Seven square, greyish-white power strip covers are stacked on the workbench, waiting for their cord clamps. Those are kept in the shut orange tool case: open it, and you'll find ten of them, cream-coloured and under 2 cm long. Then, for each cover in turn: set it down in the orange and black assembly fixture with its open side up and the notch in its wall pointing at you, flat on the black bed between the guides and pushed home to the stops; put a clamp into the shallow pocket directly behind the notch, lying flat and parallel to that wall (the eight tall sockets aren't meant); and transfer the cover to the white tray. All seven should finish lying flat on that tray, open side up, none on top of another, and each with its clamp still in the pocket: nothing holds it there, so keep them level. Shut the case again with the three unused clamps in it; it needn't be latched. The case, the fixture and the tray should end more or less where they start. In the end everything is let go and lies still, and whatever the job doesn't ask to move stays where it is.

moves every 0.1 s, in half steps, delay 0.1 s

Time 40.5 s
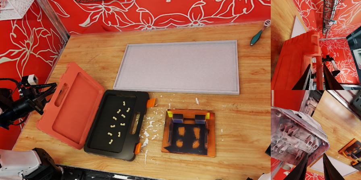C552 R583633315500600500406500466038 L399625358585508552512401495031

L489514508501496516500
L491514508501496514500
L493514505498498513500
L495510505500498508500
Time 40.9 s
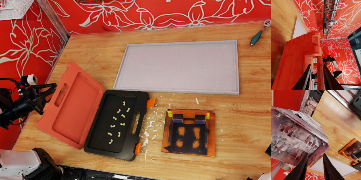C552 R583633315499600500406500466038 L399626358584510553516401495031

L496506503
L498504500
hold
hold
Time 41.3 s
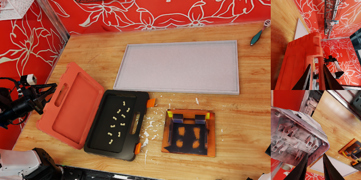C552 R583633315499600500406499466038 L398626359583512554518402494031

hold
hold
hold
hold
hold
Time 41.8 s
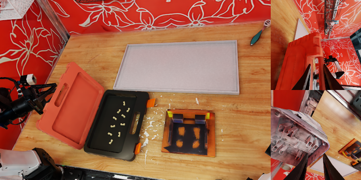C552 R583633315499600500406499466038 L398626359583512554519402494031

R500500502498500500484
R500500502500500500484
R500500502500500500481
R500500502500500500488
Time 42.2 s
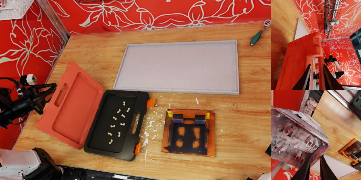C552 R583633315499600500406499466021 L398626359583512554519402494031

R500500502500500500482
R498502500498500502488
hold
hold
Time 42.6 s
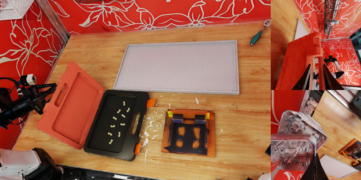C552 R583633315500600500406500467002 L398626359583512554519402494031

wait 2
R496486493498486502499
R493474487497474505499
R490464480496442503499
R487458474500416500499
